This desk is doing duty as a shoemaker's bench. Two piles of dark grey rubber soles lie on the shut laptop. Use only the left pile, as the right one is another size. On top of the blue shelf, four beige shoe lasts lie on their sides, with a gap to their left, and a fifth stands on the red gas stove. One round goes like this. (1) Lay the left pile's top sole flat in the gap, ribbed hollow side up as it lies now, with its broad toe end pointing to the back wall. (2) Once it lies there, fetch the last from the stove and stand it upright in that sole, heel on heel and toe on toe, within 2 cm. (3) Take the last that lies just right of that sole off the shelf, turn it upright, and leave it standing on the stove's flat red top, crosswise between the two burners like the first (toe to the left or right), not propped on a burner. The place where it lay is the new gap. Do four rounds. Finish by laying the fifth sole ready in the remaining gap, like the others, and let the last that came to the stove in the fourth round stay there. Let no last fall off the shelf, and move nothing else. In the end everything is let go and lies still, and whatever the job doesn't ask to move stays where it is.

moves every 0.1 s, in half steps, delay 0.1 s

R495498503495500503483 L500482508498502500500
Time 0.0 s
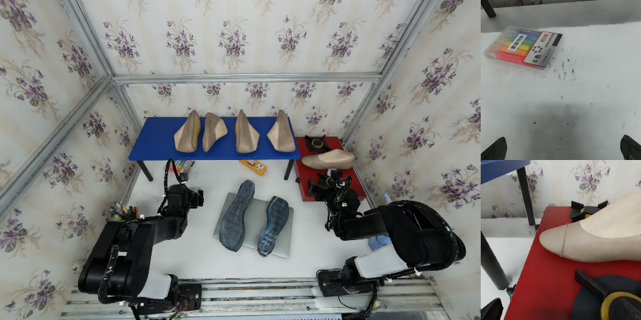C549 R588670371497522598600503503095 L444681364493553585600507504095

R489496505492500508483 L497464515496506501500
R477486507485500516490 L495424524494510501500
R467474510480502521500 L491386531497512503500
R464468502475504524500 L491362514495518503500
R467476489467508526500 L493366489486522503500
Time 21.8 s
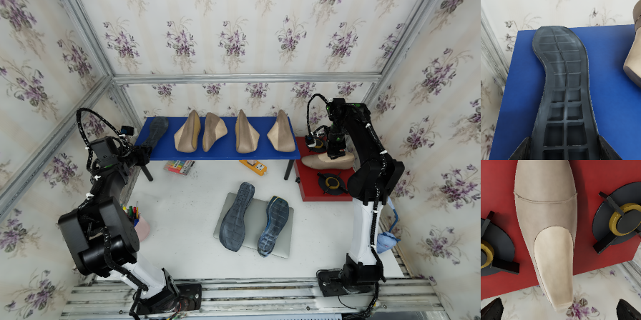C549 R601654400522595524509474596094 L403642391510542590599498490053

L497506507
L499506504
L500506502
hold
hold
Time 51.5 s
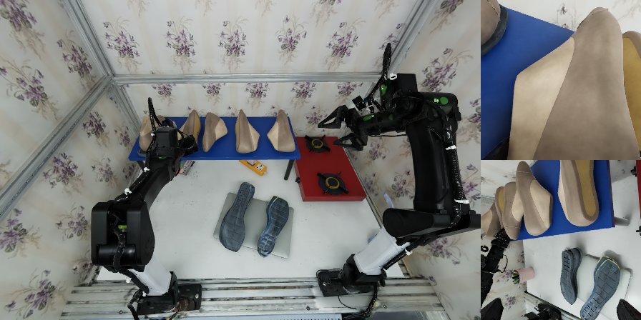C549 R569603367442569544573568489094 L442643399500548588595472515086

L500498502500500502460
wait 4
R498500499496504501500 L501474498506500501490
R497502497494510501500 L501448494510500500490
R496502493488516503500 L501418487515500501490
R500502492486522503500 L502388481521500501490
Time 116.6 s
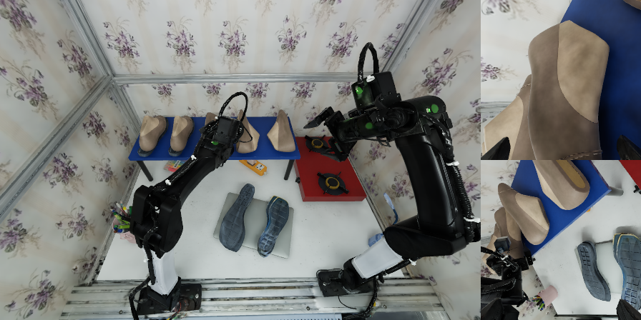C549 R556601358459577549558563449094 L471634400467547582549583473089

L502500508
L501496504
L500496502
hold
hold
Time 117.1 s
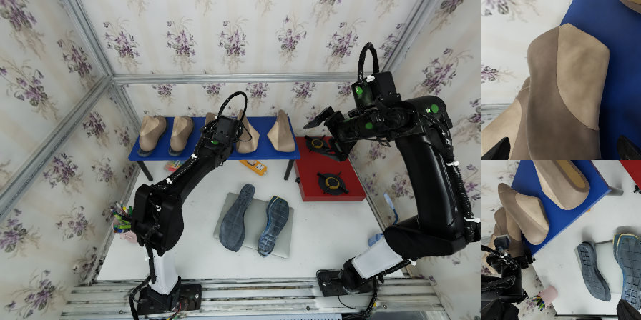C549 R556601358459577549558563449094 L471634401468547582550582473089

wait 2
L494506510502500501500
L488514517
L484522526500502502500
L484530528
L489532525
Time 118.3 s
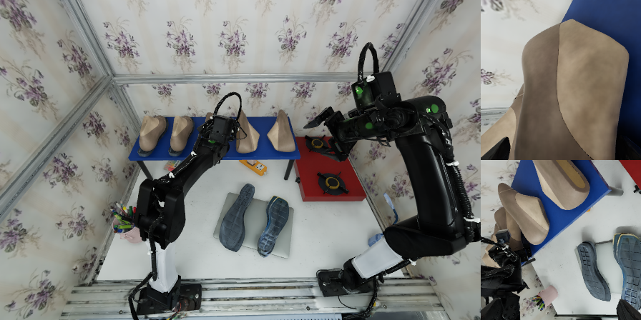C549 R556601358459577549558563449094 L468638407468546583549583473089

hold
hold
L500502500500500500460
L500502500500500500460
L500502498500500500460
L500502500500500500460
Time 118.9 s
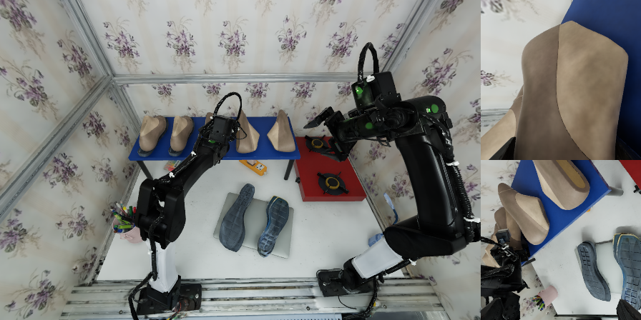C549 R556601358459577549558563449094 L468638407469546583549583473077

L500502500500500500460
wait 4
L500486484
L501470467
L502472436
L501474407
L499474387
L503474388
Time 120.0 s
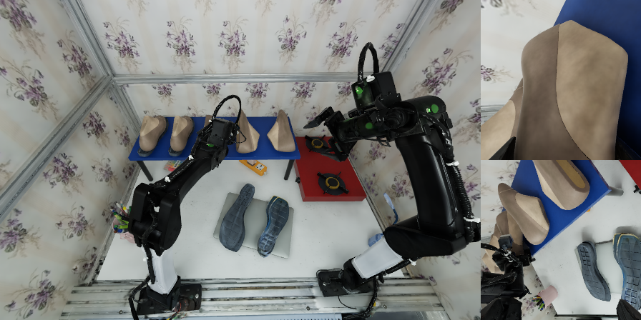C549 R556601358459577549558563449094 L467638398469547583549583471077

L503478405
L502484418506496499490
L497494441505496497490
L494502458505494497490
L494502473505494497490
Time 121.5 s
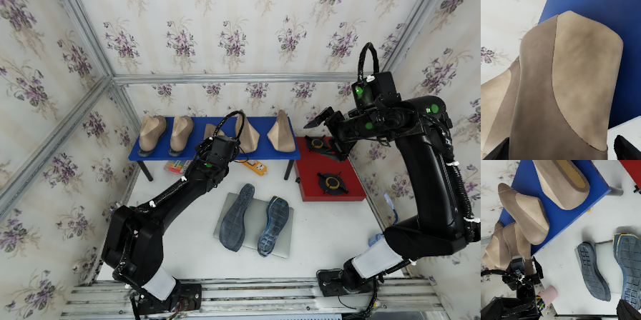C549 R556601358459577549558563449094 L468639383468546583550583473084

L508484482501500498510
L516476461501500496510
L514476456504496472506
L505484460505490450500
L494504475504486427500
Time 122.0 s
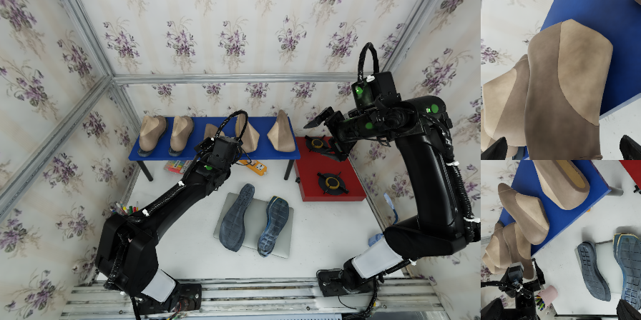C549 R556601358459577549558563449094 L471634378471546584555580475094

L493520485503484413500
L494526491503484405500
L501524494504486401500
L505518495507486398500
L508508498511486395500
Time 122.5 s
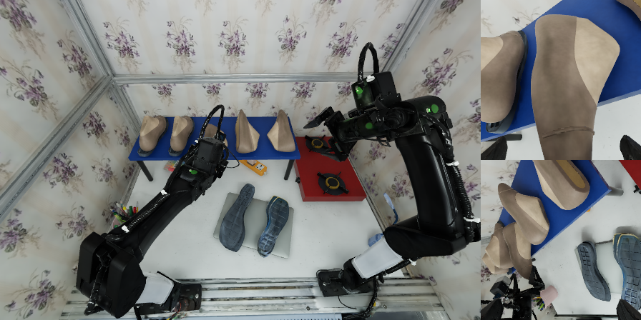C549 R556601358459577549558563449094 L467636373486554583589543487094

L511502502513486394500
L513496503514488392500
L513494505515488394500
L513490505517488394500
L514484507517488394500
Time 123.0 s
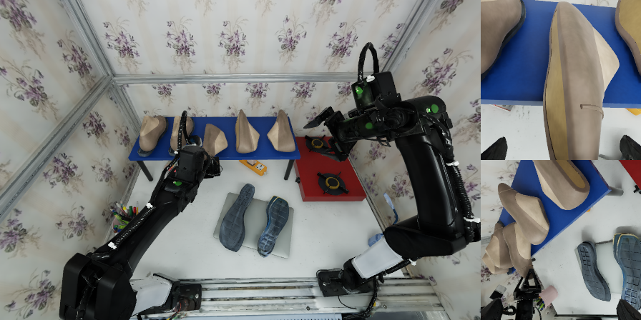C549 R556601358459577549558563449094 L465640370508551586597478504094

L512480506518488393500
L510476506519488395500
L508474506519488397500
L508470506521490405500
L506466507521490411500
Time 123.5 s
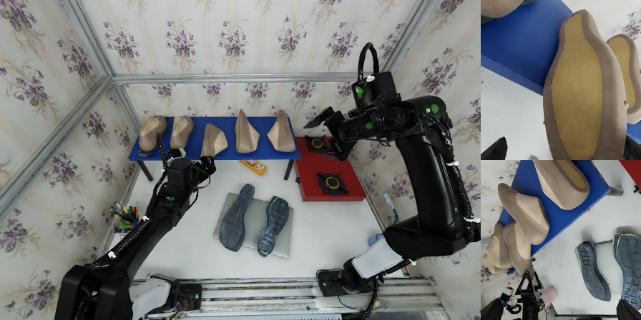C549 R556601358459577549558563449094 L465643369522536591566426514094

L503464505521492421500
L501462506521492430500
L501464512519494440500
L502468516517496449500
L504474526515498466500
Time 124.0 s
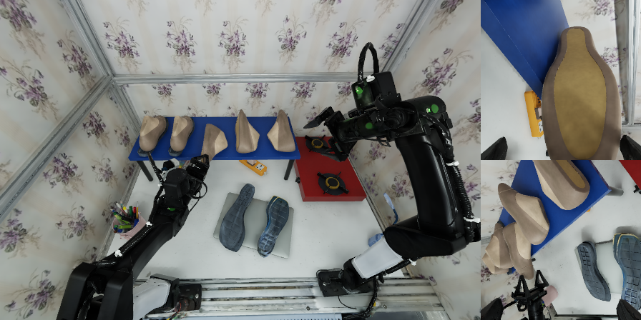C549 R556601358459577549558563449094 L465641369525521595532406513094

L506488534510500479500
L504496528506502490500
L503492520505502495500
L503482514508502498500
L503480512508502500500
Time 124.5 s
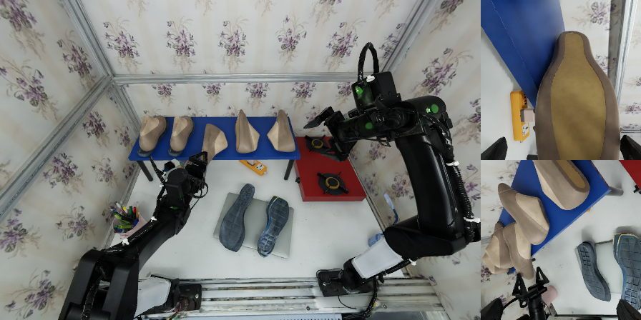C549 R556601358459577549558563449094 L466641372525517595520403512094

L503482512508504500500
L503482512508504500500
L503484512506502501500
L500488510
L499494504
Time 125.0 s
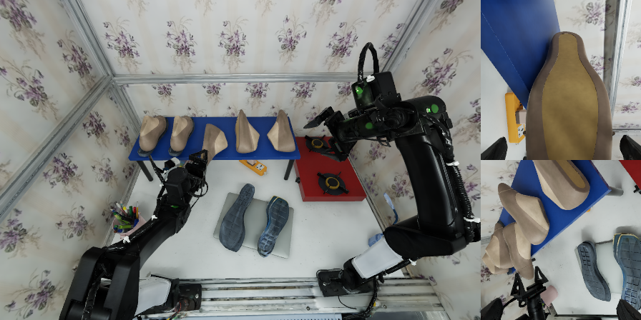C549 R556601358459577549558563449094 L466639373526514596519402509094

L499500502
hold
hold
hold
hold
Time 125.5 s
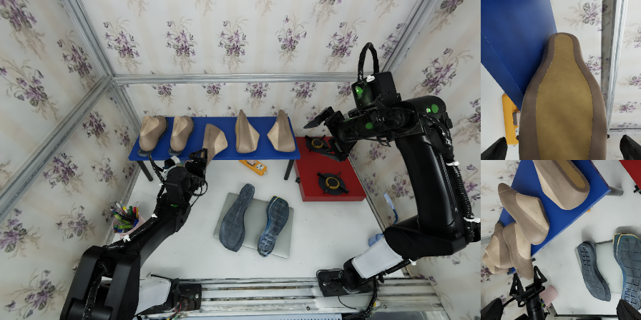C549 R556601358459577549558563449094 L466638374526513596520402508094

hold
L501502512500502500496
L503504524
L506504536502504500500
L507500537
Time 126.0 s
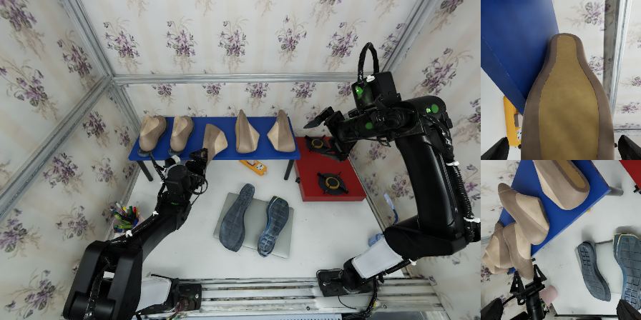C549 R556601358459577549558563449094 L466640376527514595520402509091

L506494534504504501500
L506490527506504501500
L506488517506504499500
L504492507
L502494501
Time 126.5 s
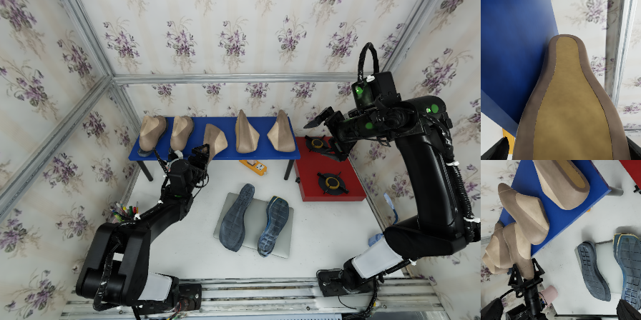C549 R556601358459577549558563449094 L467641382529513595521402508091

L500494500
L500496500
hold
L500498500500500500460
L500498500500500500460
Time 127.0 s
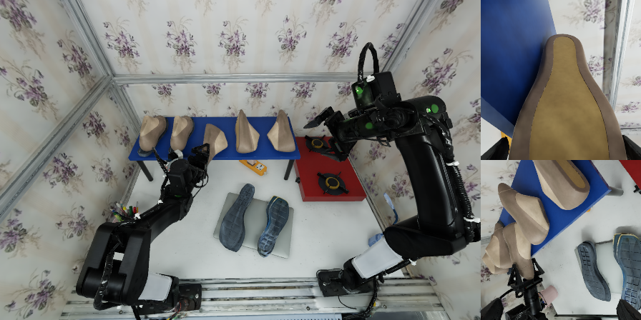C549 R556601358459577549558563449094 L467639382529512595520402506075

L500502500498500500460
L500502500498498500460
L500502500498498500460
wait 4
R506492490509490496500 L501476494504500499490
R514482480517480492500 L502450489510500498490
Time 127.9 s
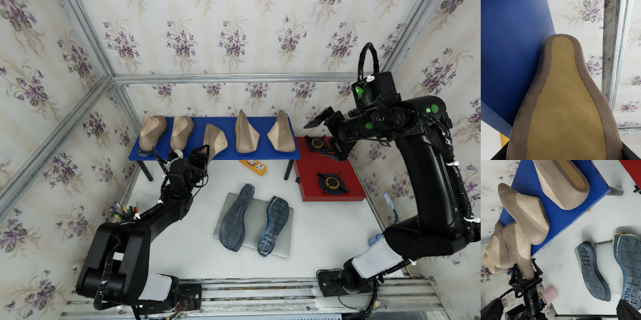C549 R556601358459577549559563449094 L467639382529512595520402506075

R526470461533464482500 L500422475515500494490
R534458445546452477500 L502394463523500493490
R536460440557442470500 L503364440531500491490
R531464448564436465500 L508338420540500489490
R524480462569434460500 L525314404544504486490
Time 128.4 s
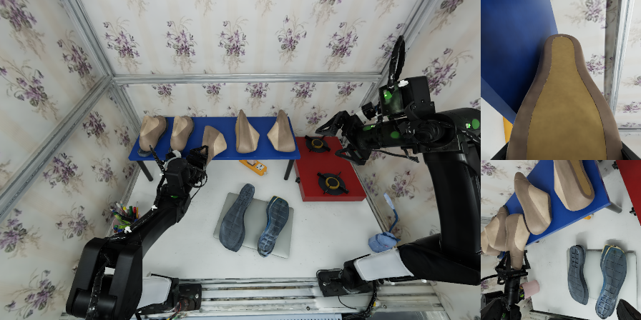C549 R563595349457570557574564478094 L467636377528516594521403511075

R518490473572432455500 L539304394543508482490
R514500482573434452500 L569314398528516479490
R511500485577436451500 L590322408515522478490
R507504488579438449500 L611330419501528477490
R507504488582442446500 L618340426491532478490
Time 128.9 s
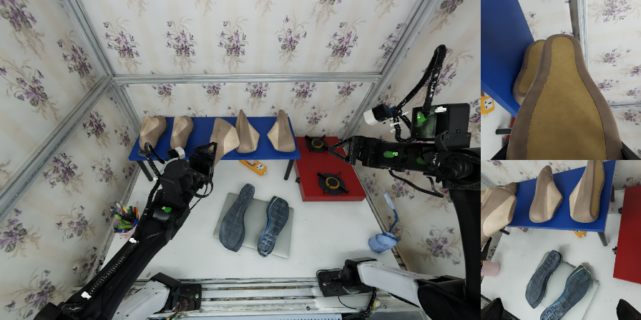C549 R570596341452556567587536533094 L484611358542512590517402505075

R506508490584444444500 L631370443479538480490
R504512491583446442500 L640400468469540481490
R502516491581450440500 L652444490460542485490
R500518492578454439500 L662472498454544486490
R501518494575458442500 L663490495451544485490
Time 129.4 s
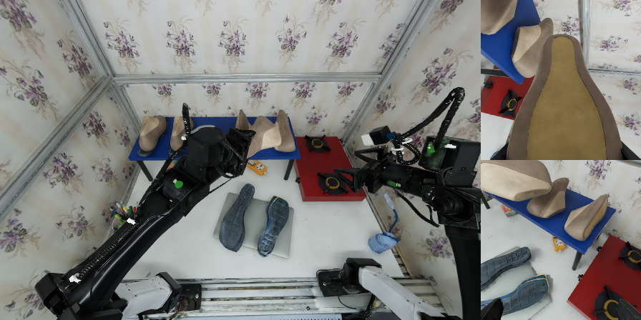C549 R573601338449543575579489560094 L511599353561530573517405525075

R501518494569462445500 L660492492452544480490
R499516494563468451500 L646490485456540479490
R497520495555472454500 L635488481460536476490
R495514495546476461500 L617486475466532477490
R495510497539480466500 L604486472470528476490
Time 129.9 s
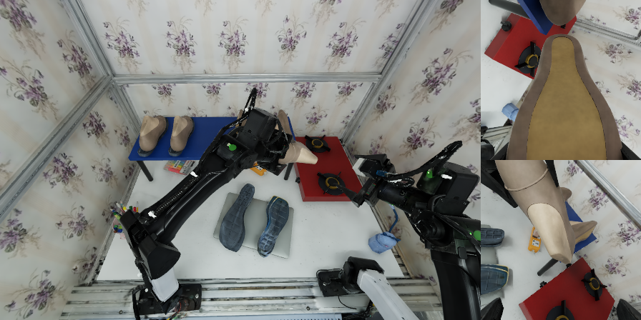C549 R574606334447529580555440558094 L542612354573556538528423558075

R496508499531484474500 L587482470474524477490
R498512499524486480500 L576476472479520478490
R496508499516490488500 L562466475485518479490
R496504499511492493500 L552460478491516478490
R494504499505494497500 L537450481497512476490
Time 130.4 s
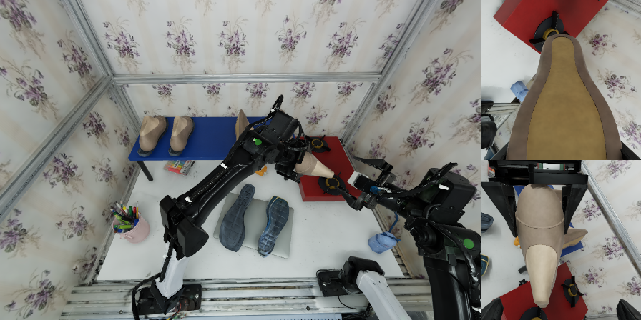C549 R574607334447525581544427552094 L554620351575562521534435569075

R494504499502494500500 L527444484503510477490
R494506501 L522438489507508476490
R494508499 L523436493509508475490
R496508501 L523436493509508475490
R498506500 L523436493509508475490
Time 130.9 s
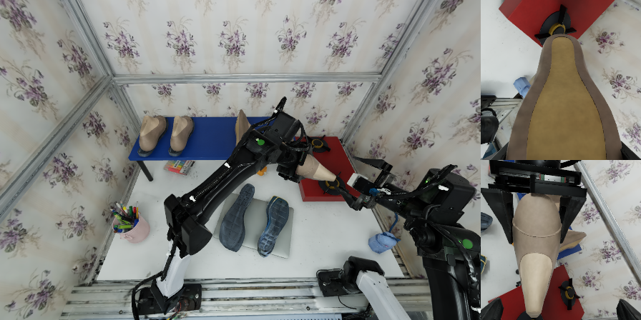C549 R573608334445524580542425551094 L555622349576563517535439571075

L521438495511506477490
L518442498512506481490
L515452501512504483490
L509460502509502488490
L503478503506500492490
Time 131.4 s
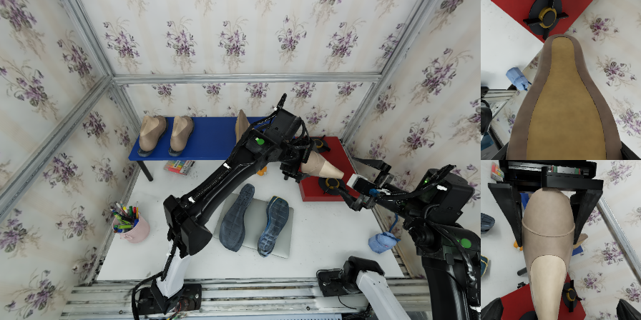C549 R573608334444524580542425551094 L558616349582555516531434568075

L498488500
L496492501
L496494499
L496494499
L496494499
L496496499
L496496499
L496496499
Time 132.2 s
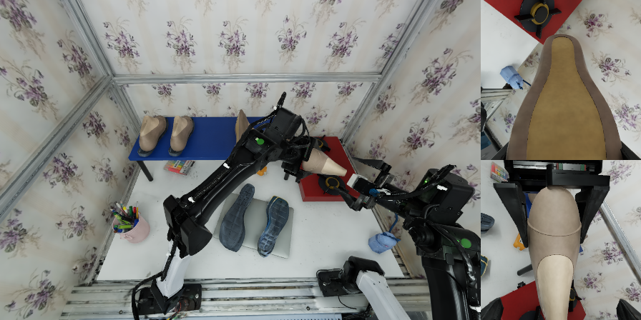C549 R573608334444524580542425551094 L558615349583554517530433568075

hold
L499506502
L499508502
L500508502
R494512512499504502500 L500508502
R489524523497506503500 L500508502
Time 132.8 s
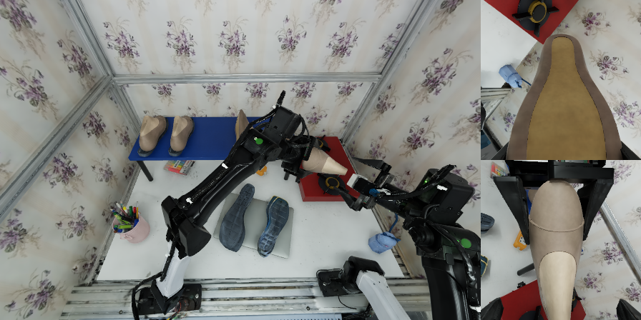C549 R573608334445524580542425551094 L558613349583553517530432567075

R477534544497508505500 L499508502
R473530560499512504500 L500508502
R473520572503514505500 L500508502
R477510579505516505500 L500508502
R482498572507516504500 L500508502
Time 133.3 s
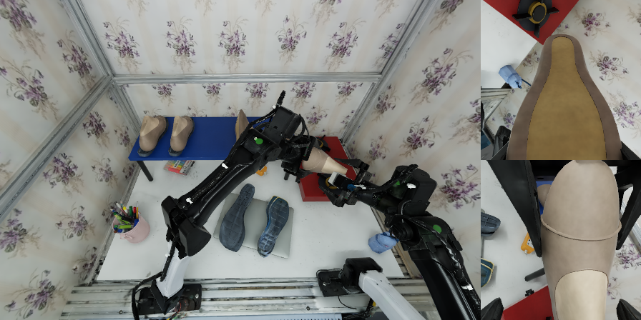C549 R566617342443528577542429556094 L558613349583553518530432567075

R481488562511514504500 L500506500
R486486546509512504500 L502504501
R490486537509510504500 L502504501
R495482524509508504500 L502504501
R497482513509506504500 L503504497
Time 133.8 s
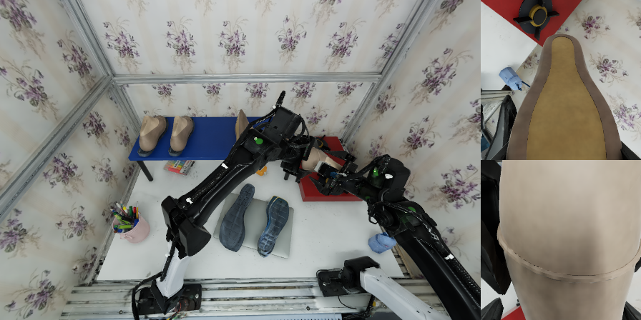C549 R563619352447527580544428554094 L557614350582554519529432567075

R497484507507504504500 L505502495
R497486503505502505500 L504502493
R497488503 L504502493
R496488501 L504502493
R496490501505500503460 L504502493
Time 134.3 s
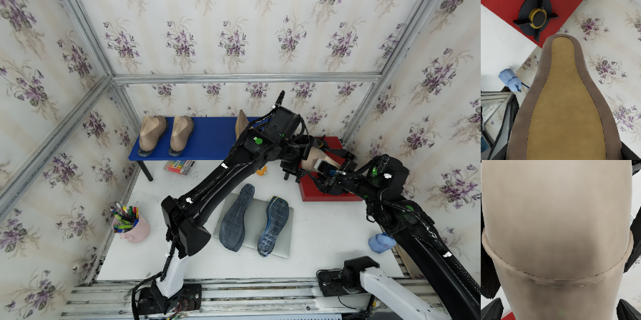C549 R563618353448525581546428552094 L557614350582554520529432567075

R496494501502500501460 L505502495
R500502500500502500460 L505502495
R500500500500502500460 L505502495
R500498500500500500460 L505502495
R500500502500500500460 L505502495
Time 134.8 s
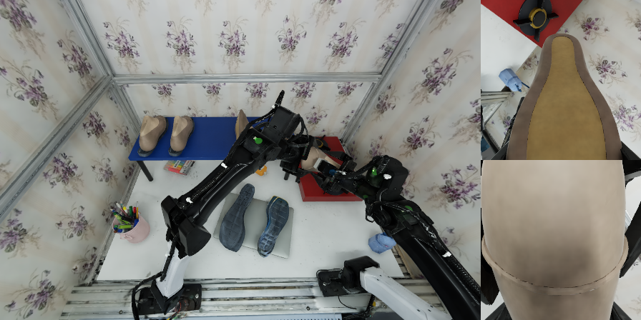C549 R562618353447524581546428551075 L557614350582554519529432567075

L505502495
L505502495
L505502495
L505502495
L505502495
L505502495
L505502495
L505502495
L503502495
L503502495
L503502495
L503502495
L503500495
L503500495
L503500495
L503500495
L501500496
L501500498
L501500498500500500520
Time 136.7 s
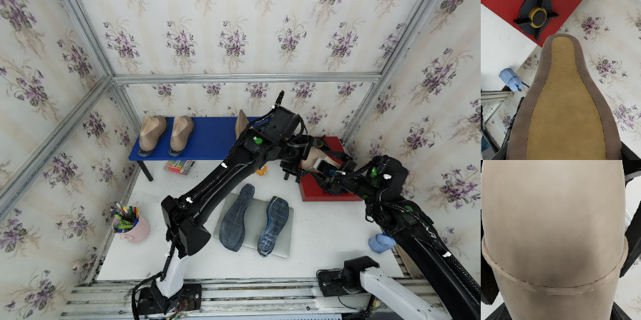C549 R562618353448524582546428551075 L557614350582554519529432567075

L501500498500500500520
L501500498500500500518
R500486498 L475522526499484513500
R499468496511500502490 L458532551500474518500
R500466498513500501490 L458534551500474518500
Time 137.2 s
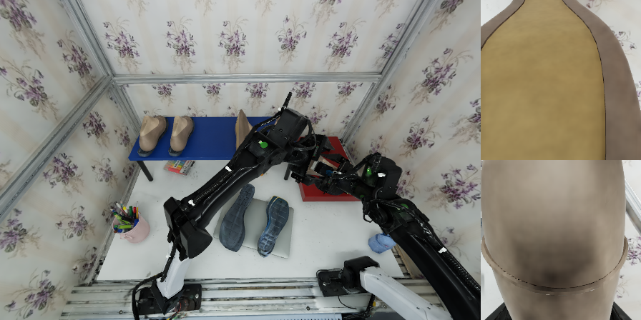C549 R562623354448530580546431556075 L563610343588547509531430564094

R501466498513500501490 L445520537500476518500
R500468500513500501490 L435502519502482516500
R500472502511500502490 L412476500503486514500
R499478504508500500490 L395456491504490509500
R500482502 L379458499513494511500
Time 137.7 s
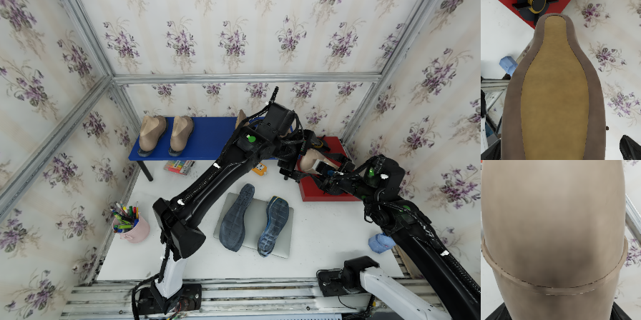C549 R562621353448527581546429553075 L553607346585550515529432567094

R500486502 L373472509522500515500
R500490502 L365502529538506524500
L360526541550510530500
R513510513491506490490 L352538542560514536500
R528520524481512478490 L349536539568518538500
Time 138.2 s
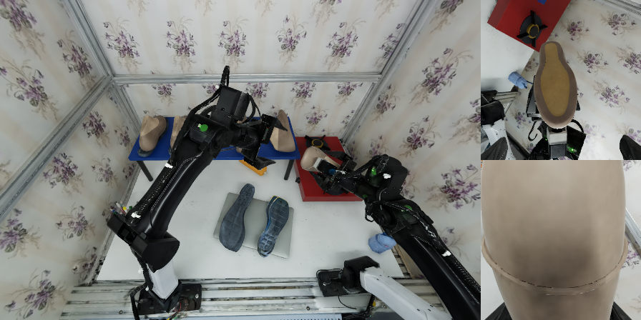C549 R562618354448525582546428551075 L522599352582551526533421551094

R554540539464518459490 L350528524575522540500
R577566542447524447490 L351528514578524544500
R599592530431524434490 L357530502576526546500
R609610512417520427490 L361532495575526548500
R612612505409512425490 L370538487572528553500
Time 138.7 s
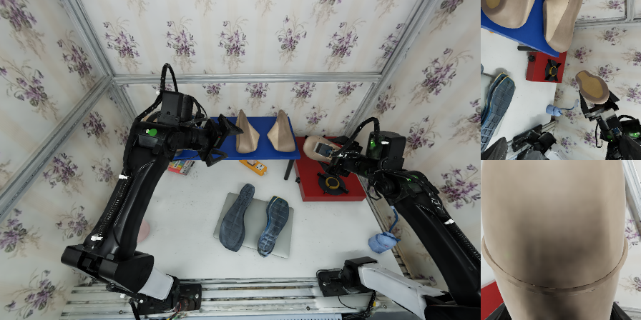C549 R574618366471553580533428560075 L489601355574552543553416510094

R613608501403504426490 L374542480570528556500
R603604519405498434490 L385546471569528558500
R593604530406494442490 L389548464567526558500
R573616543415490454490 L400548459563526559500
R560624548424490462490 L406546458561526562500
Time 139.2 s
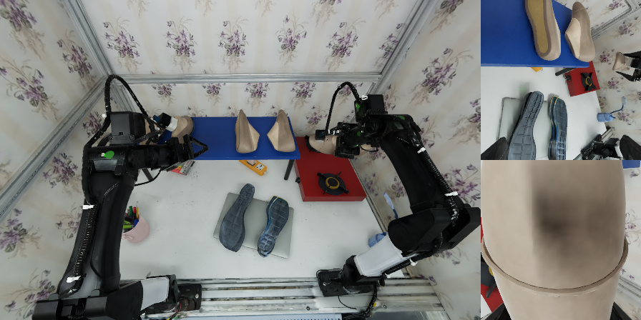C549 R590628384497583555513446583075 L466606349565551556572435476094

R548632532430492473490 L421546459555524559500
R544632521437494478490 L433550460548522559500
R538626497443496482490 L446548463539522553500
R533620482447496484490 L454544468534520550500
R528612469450496487490 L463540474526516541500
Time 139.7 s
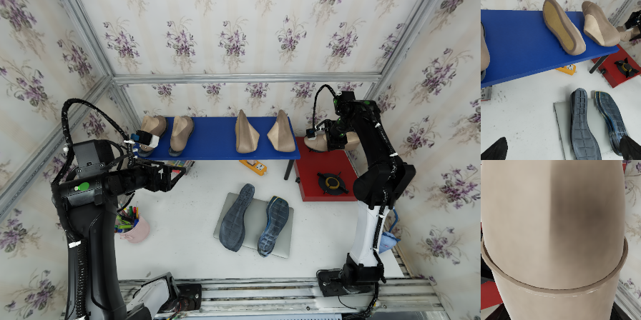C549 R596649405508593536503464593075 L449612340553549569584476452094

R524606462452498488490 L472540478520514534500
R521606456457500491490 L479536482515512527500
R518608453459500493490 L482532486510510524500
R517608451462500494490 L488528491504506518500
R515614451462502494490 L495526495498504511500
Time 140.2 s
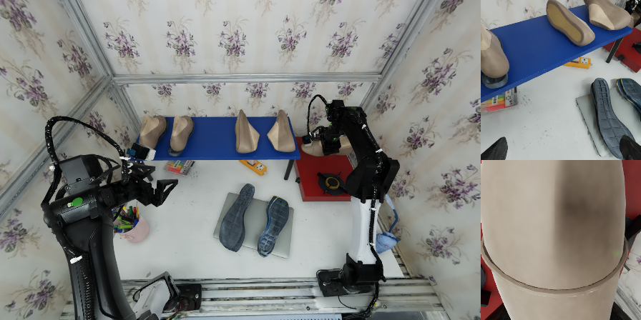C549 R597661409510595530500470595075 L445615336549548573584496446094

R515606449464502494490 L498524499495502505500
R513598448464502494490 L496524501495502503500
R514580443464502494490 L496524501492502502500
R513564440464502496490 L496524501492500502500
R514556435464502496490 L496520501492500500500
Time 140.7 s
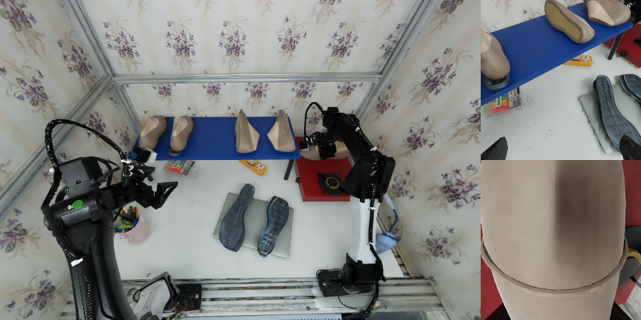C549 R598670411510595529500470596075 L445616335549548573583500444094

R513554431462502496490 L494516501494498499500
R512554429462502494490 L494512501
R512554427462502494490 L496508501
R512552429462502496490 L496504501
R510540436467502497490
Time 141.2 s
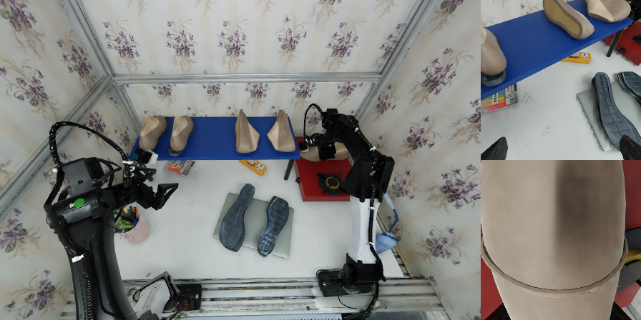C549 R598673410511596526500474596075 L445618335550549571583498444094

R507522449475500498490
R501510459482500500490
R500508465484502502490
R499506469486502501490
R498504474488502503490
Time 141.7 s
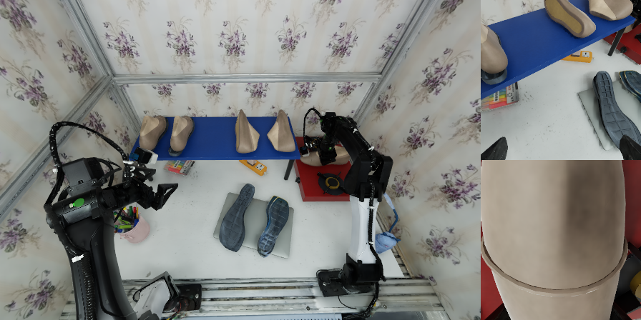C549 R600676406513597519499481598075 L444618335549550571583498444094

R497504478490502502490
R497502486495502503490
R496502491
R496502493
R496502493
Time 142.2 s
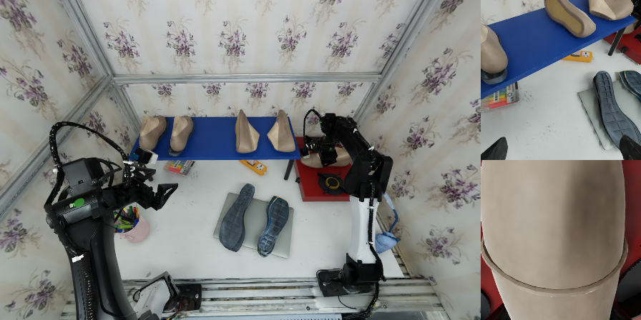C549 R600676404514598516499484599075 L444618336549550571583498444094

R496502493
R497502495
R497502495
R497502495
R497502495
R497502495
R497502495
R497502495
R497502495497502503521
R497500495497502503521
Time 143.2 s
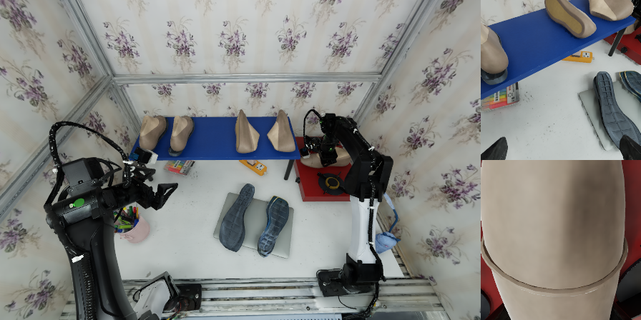C549 R600677404514598516499484599076 L444618336549550572583498445094

R497500495499502502519
R501498514505496497500
R504498516505494497500
R504498516505494497500
R499472513505494497500
R496448509505494497500
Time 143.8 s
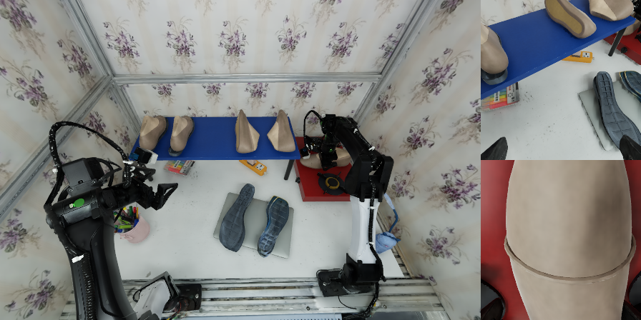C549 R599677402512599512503488599094 L444618336549550572583498445094

R497402507515496493500
R500374508524496488500
R498362482531512485484
R492338465539526483484
R467340430540546489490
